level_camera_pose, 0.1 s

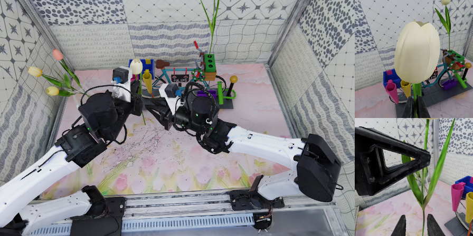R -89 540 375, -90 1 43, 43 11 90, 22. L -131 478 406, 27 12 95, 96 8 -28, 2. Camera 858, -1 86 51, 100 1 0
R478635344410501543543511590022 L467619352527512595596508472002

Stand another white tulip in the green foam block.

L467619351527511596596506473000
